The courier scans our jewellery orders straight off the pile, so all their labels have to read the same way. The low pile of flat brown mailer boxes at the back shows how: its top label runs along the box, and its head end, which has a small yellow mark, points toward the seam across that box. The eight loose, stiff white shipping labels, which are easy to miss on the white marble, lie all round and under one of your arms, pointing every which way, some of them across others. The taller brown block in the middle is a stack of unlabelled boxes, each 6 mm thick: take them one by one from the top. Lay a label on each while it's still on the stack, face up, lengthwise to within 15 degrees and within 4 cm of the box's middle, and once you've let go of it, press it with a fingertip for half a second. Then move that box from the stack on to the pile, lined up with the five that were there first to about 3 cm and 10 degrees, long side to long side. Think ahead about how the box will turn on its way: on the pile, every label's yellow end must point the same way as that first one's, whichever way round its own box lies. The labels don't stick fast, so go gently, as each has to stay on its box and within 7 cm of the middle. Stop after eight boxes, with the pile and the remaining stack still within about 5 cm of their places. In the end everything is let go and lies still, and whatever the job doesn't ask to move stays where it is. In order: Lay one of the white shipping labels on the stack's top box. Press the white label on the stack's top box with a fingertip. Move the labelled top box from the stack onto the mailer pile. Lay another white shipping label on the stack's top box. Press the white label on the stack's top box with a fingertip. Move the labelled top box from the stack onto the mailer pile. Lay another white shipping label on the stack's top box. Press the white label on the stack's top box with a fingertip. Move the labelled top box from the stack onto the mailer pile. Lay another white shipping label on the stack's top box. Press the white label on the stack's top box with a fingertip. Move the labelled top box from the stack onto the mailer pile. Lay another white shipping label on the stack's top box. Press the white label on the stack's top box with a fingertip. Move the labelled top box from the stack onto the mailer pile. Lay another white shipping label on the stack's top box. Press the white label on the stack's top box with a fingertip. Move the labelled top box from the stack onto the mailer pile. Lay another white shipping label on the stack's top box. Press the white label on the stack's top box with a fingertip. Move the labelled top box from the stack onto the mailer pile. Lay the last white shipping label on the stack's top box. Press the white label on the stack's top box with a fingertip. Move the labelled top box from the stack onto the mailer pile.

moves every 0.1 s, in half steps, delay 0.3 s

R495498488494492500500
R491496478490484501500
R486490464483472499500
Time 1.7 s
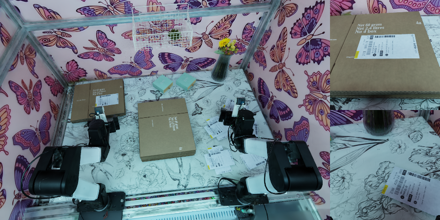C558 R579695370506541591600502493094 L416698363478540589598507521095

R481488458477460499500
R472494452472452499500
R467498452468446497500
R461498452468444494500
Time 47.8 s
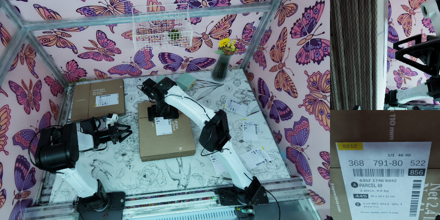C558 R492694353496600500599504512094 L455696342596506528506400503049

R504472504507500505500
R504462504508500506500
R501454504511500509500
R496448501509500513500
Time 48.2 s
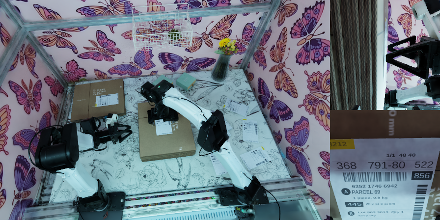C558 R493697352500600498599500512094 L455696342596506528506400503049

R492448497506500516500
R489450497506500516500
R488456492502500517500
R486460488501500518500
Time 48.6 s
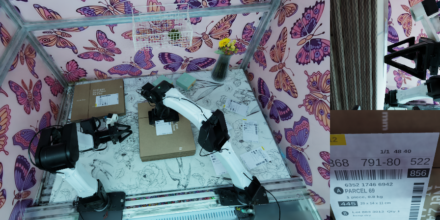C558 R493697351500600498599500512094 L455696342596506528506400503049

R486460488501500518500
R486456494503500519500
R486454499505500517500
R486456502506500516500
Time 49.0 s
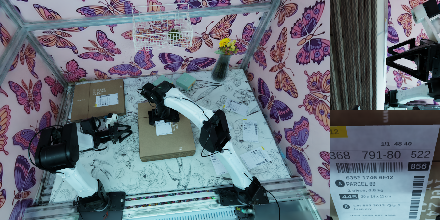C558 R493697350499600495599502512094 L455696342596506528506400503049

R489458502507500513500
R489458502507500513500
R491462502505500512500
R493474501504500507500
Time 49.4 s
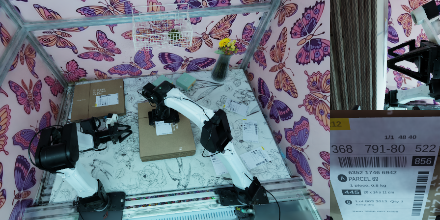C558 R493696349496600495599504512094 L455696342596506528506400503049

R496490501
hold
hold
R499504501
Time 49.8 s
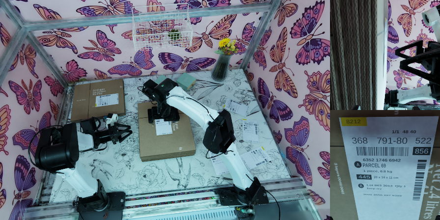C558 R492691349492600498599508512094 L455696342596506528506400503049

R499504501
R499504501
R499506501
R500506500
R501510499
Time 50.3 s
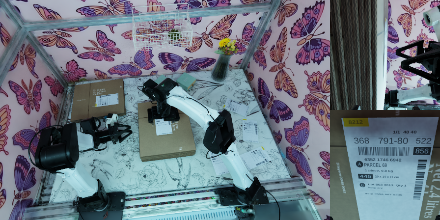C558 R492690350491600498599509512094 L455696342596506528506400503049

R501510499
R501510499
R501510499
R501510499
R501508499
R501506499
hold
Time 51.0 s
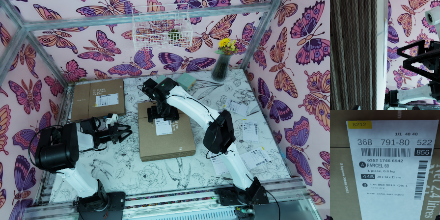C558 R491690350491600499599509512094 L455696342596506528506400503049

hold
hold
hold
R500500500500500500460
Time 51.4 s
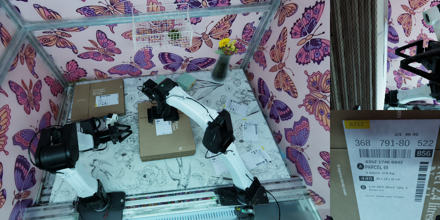C558 R491691350492600498599509512094 L455696342596506528506400503049

R500504500500500500460
R500504500500500500460
R500504500500500500477
R500504500500500500487
hold
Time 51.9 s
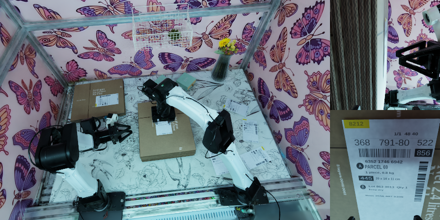C558 R491691350492600498599509512039 L455696342596506528506400503049

hold
hold
hold
R491518505
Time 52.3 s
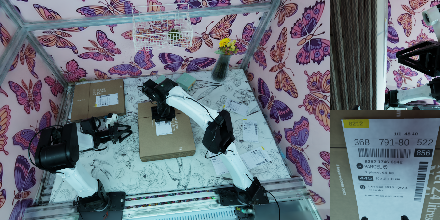C558 R492691350492600498599508512032 L455696342596506528506400503049

R487526509
R485530511
R488536508
R490534507
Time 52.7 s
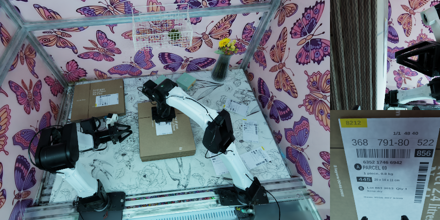C558 R491693350492600498599508512032 L455696342596506528506400503049

R490532507
R490528507
R493530507
R494538505
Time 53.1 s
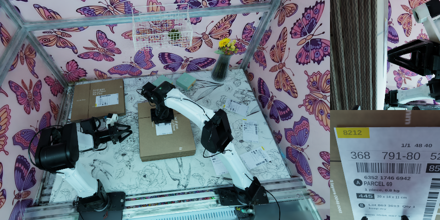C558 R490698351492600497599508512032 L455696342596506528506400503049

R494538505
R494538505
R493538504
R494538505
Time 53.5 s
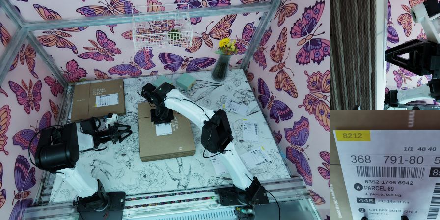C558 R490698351491600498599509512032 L455696342596506528506400503049

R494536505
R493536504
R493536504
R494536505
R494536505
R493536504
R493536504
R494536505
R493536504
R494536505
R493536504
R500500500500500500500
hold
R500500500
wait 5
R500486500 L507502499
R500472500 L514502501
R501458501500500500467 L520504498
R504448502500500500467 L523504498
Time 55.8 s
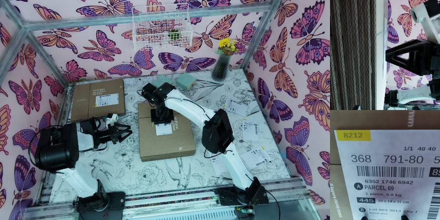C558 R490697351491600498599509512032 L455696343596506528506400503049

R530458500497500497488 L521500502
R551472499497500494500 L521498505
R572488502496500493500 L514498503
R580480508 L508498503
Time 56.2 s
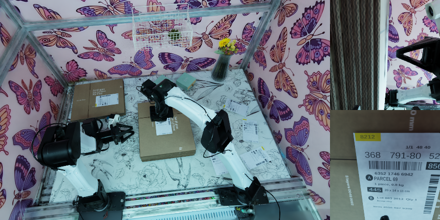C558 R489691352489599500599511512000 L458697342596506527505400504049

R574462519507500505500 L503496500
R565456524511498509500 L501500499
R561462525514496509500 L504502496
R563470521511496506500 L504504496
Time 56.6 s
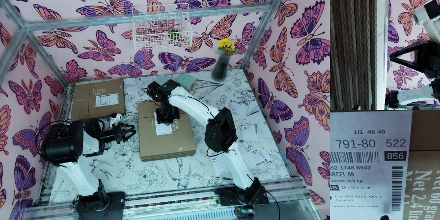C558 R501695350497600493599504510000 L460696343596506528505400503049

R564476523510496505500 L504504496
R564476523510496505500
R567474523510496505500
R568474521511494503500
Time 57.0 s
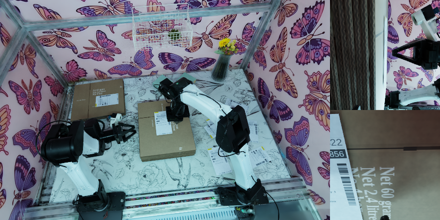C558 R511695351496600494599505510000 L460697343596506528506400503049

R566476521511494503500
R561480520511494503500
R546480518511494503500
R533488516511496503500
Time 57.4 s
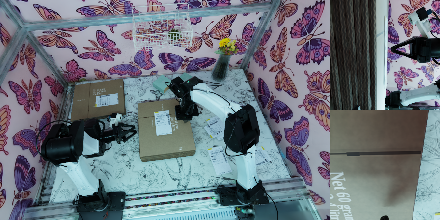C558 R521695353496600493599505510000 L460697343596506529506400503049

R522494515513496502500
R519498512510496502500
R516496515510496502500
R512486516511498503500
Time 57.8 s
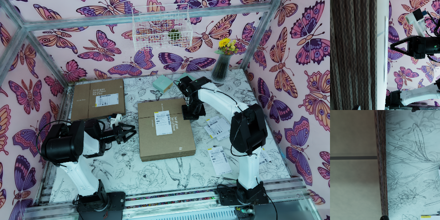C558 R527697354496600493599505510000 L460697343596506528506400503049

R511486515511498503500
R507488513510498502500
R505490512510498502500
R502492511510498502500
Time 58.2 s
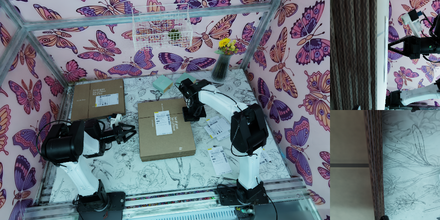C558 R528701354495600494599505511000 L460697343596506528506400503049

R505490509510500502500
R507486510508500500500
R507480510508500500500
R507476513508500500500
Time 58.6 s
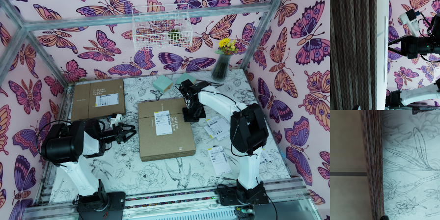C558 R528702354495600494599506512000 L460697343596506528506400503049

R507476510508500500500
R507478510508500500500
R505478512507500502500
R502480509507500502500
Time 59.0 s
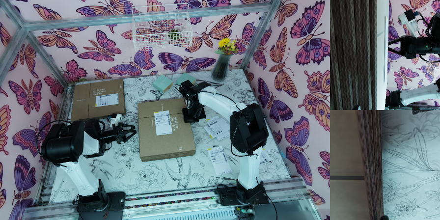C558 R528703354496600495599505512000 L460697343596506528506400503049

R501486507
R501492504
R500496503
hold
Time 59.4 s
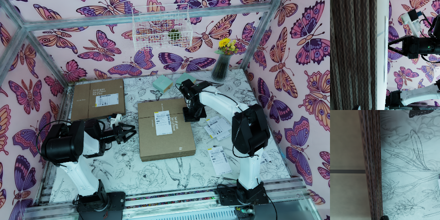C558 R528700354495600498599505512000 L460697343596506528506400503049

hold
hold
hold
hold
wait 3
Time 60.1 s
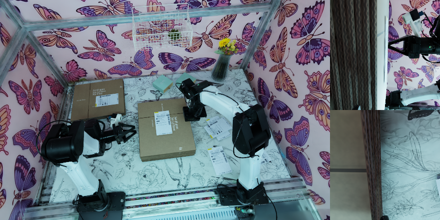C558 R528700355495600498599505512007 L460697343596506528506400503049

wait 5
R500498500500500500540
R500498500500500500540
R500500500500500500540
R499500499499500501540
R499500499499500501534
R499500499499500501515
hold
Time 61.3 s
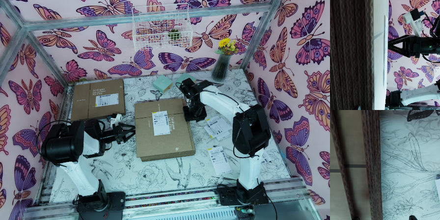C558 R528700355495600499599505512066 L460697343596506528506400503049

hold
hold
hold
hold
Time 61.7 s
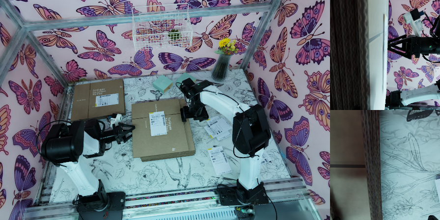C558 R528699355495600499599505512081 L460697343596506528506400503049

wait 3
R503486494 L497500500
R506472492 L494498500499498499500
R518452475 L494498500499498499460
R529438460501498499500 L492498500500498497460
R530446459 L493496501500500497471
R541472441496496496500 L494494503503500497492
R554502426493496493500 L494492503501500499494
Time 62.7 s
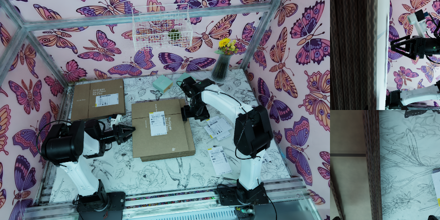C558 R530691353493600501599506512081 L460698342596506528505400505008

R560518418489496491500 L494496503499498499495
R559514422493496493514 L494496503497498497495
R554510429497496494514 L494496503
R553512430499496496507 L494498503
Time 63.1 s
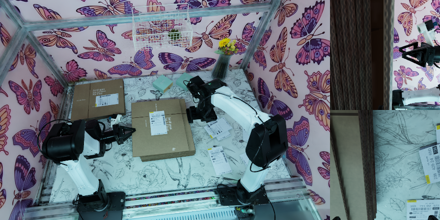C558 R537687342494600499599506514084 L460697342596506528505400503006

R553520430499496496500 L496498501
R554526432499496496500
R551532434497496494500
R545550445500496494500 L500494503
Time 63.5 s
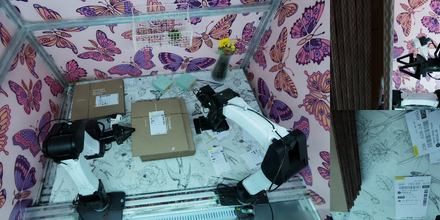C558 R545687332495600499599505515094 L460697342596505528504400504006

R539568454500494494500 L500488503
R536578459500494494500 L500484503
R531582469500496494500 L500474503
R525580480503496494500 L500468503
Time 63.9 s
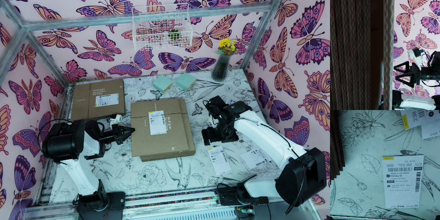C558 R552691320495600498598505517094 L460697342596505528504400504006

R522574485504496496500 L500466503
R519564491504496496500 L500472503
R516550494506498497500 L500472503
R516542494506498497500 L498472504
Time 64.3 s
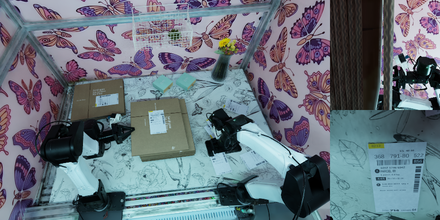C558 R557704314497600496598504519094 L460693342596505528503400505006

R516538491504498496500 L498470504504500499495
R516534491503498494500 L500472506
R515532489500498494500 L500474506
R513528491 L500476503507500502495
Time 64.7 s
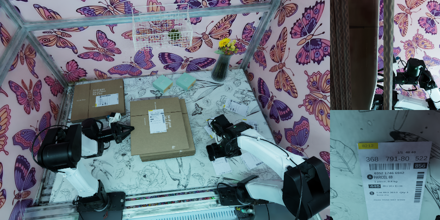C558 R558708313496600499598504519094 L460691342596505528503400506006

R512522492 L500472503508500500495
R512518495 L500468503510500502495
R512516495 L500470503508500500495
R512516492 L500472503510500502495
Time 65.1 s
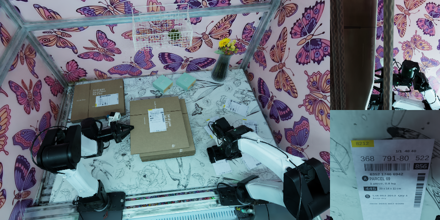C558 R559710312496600499598504520094 L460689342596504529502400508006

R512516492499500493500 L500478503507500502495
R509514492 L500482503508500503495
R506508497 L500484503507500502495
R503504500 L498486504510500502495
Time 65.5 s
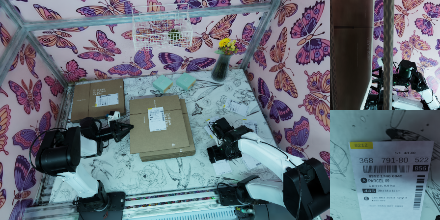C558 R560712311498600499598503520094 L460688342596504529502400507006

L500486506510500502495
L500486506510500502495
R500502497 L500486506510500502495
R499502496 L501488504507500502495
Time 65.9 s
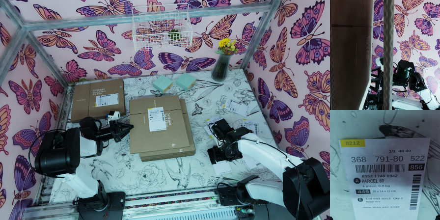C558 R560712311499600500598501520094 L460687342596504529502400508006

R500502497 L500492503
L500496503
hold
hold
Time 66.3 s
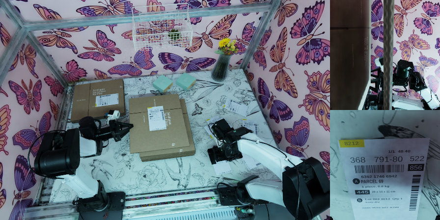C558 R560712311499600499598501520094 L460685342596503529502400504006

hold
hold
hold
hold
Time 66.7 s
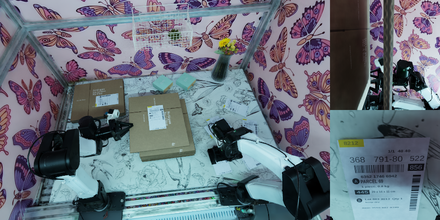C558 R560712311499600499598501520094 L460685342596503529503400503006

hold
hold
hold
hold
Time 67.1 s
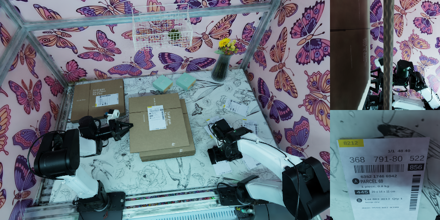C558 R560712311499600499598501520094 L460686342596504529503400504006

R499510501
R499522501
R500528503
R500528506
R495524510
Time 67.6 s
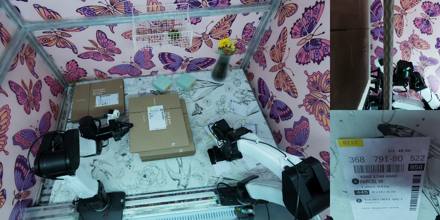C558 R561714311500600498598501520094 L460686342596504529503400504006

R497524511
R497520511
R498520510
R498520507
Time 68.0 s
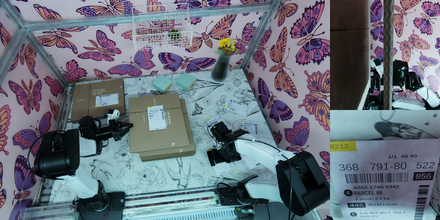C558 R561719310500600498598501520094 L460686342596504529503400504006

R500516506
R500508506
R500502506503498503495
R500498506501498501495
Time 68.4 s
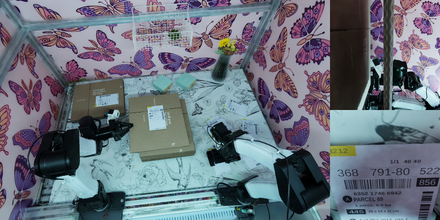C558 R560719311499600498598501520094 L460686342596504529503400504006

R500498506501500501494
R500498503501500501494
R501498504501500501494
R501498504501500501494
R500498503501500501494
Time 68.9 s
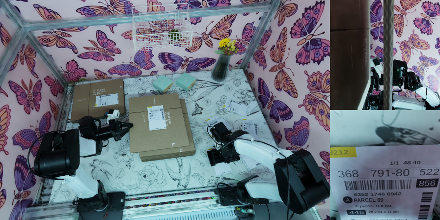C558 R560719311499600498598501520086 L460686342596504529503400504006

R500498503501498501494
R500498503501498501494
R500498503501498501494
R500498503501500501494
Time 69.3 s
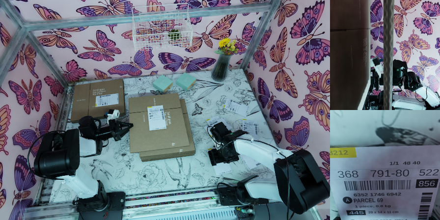C558 R560719311499600498598501520077 L460686342596504529503400504006

R500498503501500501495
R500498503501500501495
R499500501501500501507
R499502501
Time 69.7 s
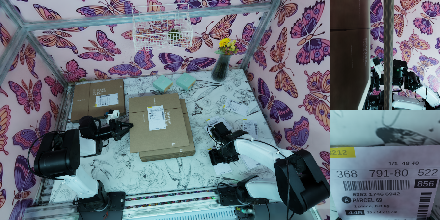C558 R560719311499600498598501520076 L460686342596504529503400504006

hold
R500504500
R500504500
R500506500
